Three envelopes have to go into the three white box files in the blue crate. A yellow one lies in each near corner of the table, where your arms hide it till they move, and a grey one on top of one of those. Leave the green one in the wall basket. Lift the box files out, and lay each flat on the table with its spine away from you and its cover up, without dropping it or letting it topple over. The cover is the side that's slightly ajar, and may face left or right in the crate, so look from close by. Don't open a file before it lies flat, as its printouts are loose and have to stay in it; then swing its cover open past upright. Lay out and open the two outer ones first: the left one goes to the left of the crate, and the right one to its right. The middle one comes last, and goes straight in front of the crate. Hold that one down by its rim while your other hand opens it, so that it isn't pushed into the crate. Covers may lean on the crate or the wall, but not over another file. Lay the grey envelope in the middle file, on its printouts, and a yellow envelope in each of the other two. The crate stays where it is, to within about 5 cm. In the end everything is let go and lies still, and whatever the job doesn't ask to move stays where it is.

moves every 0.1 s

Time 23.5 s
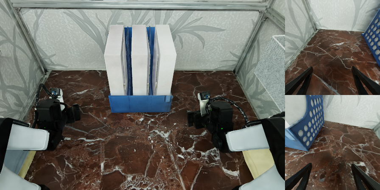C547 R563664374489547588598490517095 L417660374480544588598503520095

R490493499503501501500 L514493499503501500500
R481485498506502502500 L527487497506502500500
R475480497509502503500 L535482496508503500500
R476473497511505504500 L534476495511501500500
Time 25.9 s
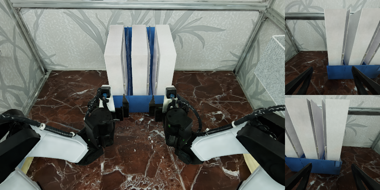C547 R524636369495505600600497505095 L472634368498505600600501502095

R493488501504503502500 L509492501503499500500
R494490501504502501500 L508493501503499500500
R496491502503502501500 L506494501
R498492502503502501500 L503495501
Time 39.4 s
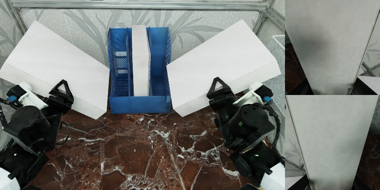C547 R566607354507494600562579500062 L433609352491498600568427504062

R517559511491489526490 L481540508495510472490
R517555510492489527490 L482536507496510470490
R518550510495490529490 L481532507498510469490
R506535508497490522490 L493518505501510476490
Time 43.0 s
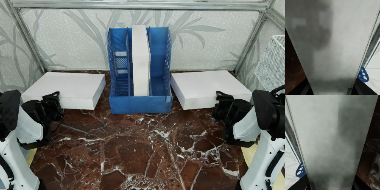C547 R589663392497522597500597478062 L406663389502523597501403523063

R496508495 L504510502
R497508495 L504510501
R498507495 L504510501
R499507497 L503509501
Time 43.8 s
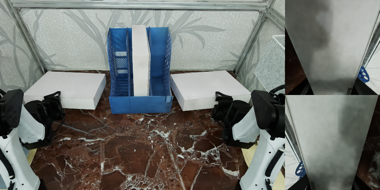C547 R588663391496522598501598478062 L407663390502522598501402522063

R500506499 L501507498
R500505499 L501506498
R500505499 L501506498
R500505499 L501506498
R500505499 L501506498
R500505499 L501506498
R500505499 L501506498
R500505499 L501506498
R500505499 L501506498
R500505499 L501506498
R499507497491501500533 L502508496491499499533
R498509495484501500533 L503510494485499499533
R496511493478502500528 L504512492478498499527
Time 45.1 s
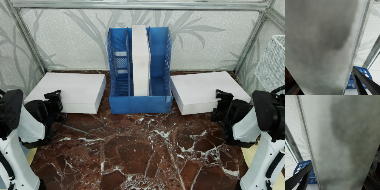C547 R588664390496528596500596472094 L408666389503530595499405530094

R496509493476502499500 L502505493478497501500
R498512487476503498500 L500504488479497502500
R499519479475502498500 L500511480479497502500
R500523471479502498500 L499515472482498502500
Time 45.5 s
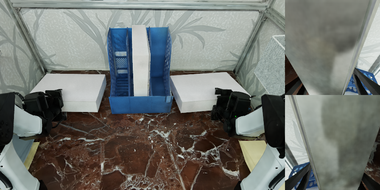C547 R587662389498541591498591459094 L410665387502544590498410544094

R501521470483501498500 L498514471487499502500
R501518471487500498500 L497511472491499503500
R501516477490500498500 L497509478494500503500
R501513480492500497500 L496504483495500503500
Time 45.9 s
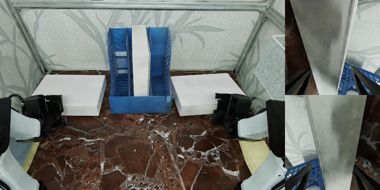C547 R586665383498548587498587452095 L411668381502552586497415552094

R501509482493499497500 L495500485497500504500
R502507482494499497500 L495498485498500504500
R502505483495499497500 L495498484499500504500
R501507482494499497500 L495502483497500503500
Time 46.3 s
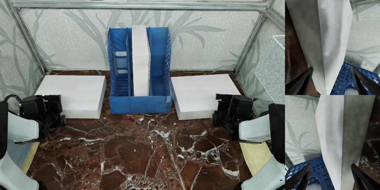C547 R586663381498547588498588453095 L411665379501550586497414550094

R501514481492499498500 L496508482495500503500
R501518482490499498500 L497510484495500503500
R501521483490499498500 L498512486494500503500
R501522484489499498500 L497513487494500503500
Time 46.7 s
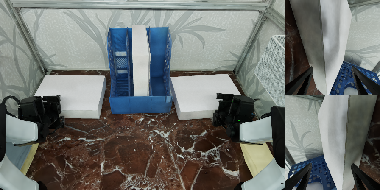C547 R586662381498546589498589454095 L410665378501550587497413550094

R501523484489499498500 L497512488495500503500
R501522484490499498500 L497512488494501503500
R501521485490499498500 L497511488495501503500
R501521486490499498500 L497509490495500502500
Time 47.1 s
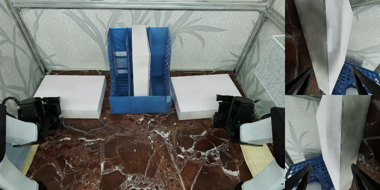C547 R586663379499548588499588452095 L410666376501551586499414551094

R501517489491499499500 L498507493496500501500
R500513491493499500500 L499505496
R499510493495500500500 L499504497
R499506496497500500500 L500502499
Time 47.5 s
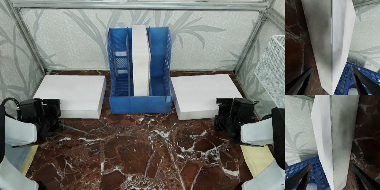C547 R586667377499553585501585447095 L410668375500554584499416554094

R499503499
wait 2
R499499501
R500499501
R501499501
R501499501
hold
R500499502
R500499501
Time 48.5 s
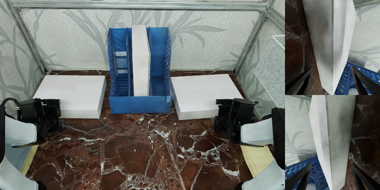C547 R586667376499554584501584446095 L410668375500554584499416554094

hold
hold
hold
hold
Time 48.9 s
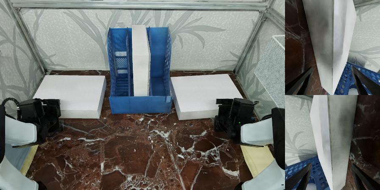C547 R586667376499553585501585447095 L410668375500554584499416554094

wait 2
R496490506502496501500 L504488506504501500500
R490480512505492501500 L509477512507501500500
R489475518507492501500 L508473517508501500500
R491473522509493500500 L506473521509501501500
R494480516507495500500 L499480518507500501500
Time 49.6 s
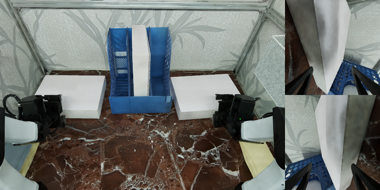C547 R585662380495548587501587452095 L412662378502549587499413549094

R495487510504496500500 L498487512505499501500
R496494506502497499500 L498493508503499501500
R497495505 L499495507
R497495505 L499495506
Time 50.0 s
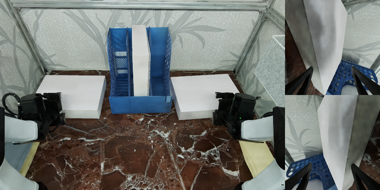C547 R585661381494547588502588453095 L412661379502548588499412548094

R497495505 L499495506
R497496505 L499496506
R497497504 L499498505
R498497503 L499498504
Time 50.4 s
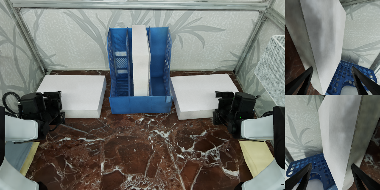C547 R584660382493547588503588453095 L412660380501547588500412547094

R498497502 L499499502
R498497501
R499498501
R499498501
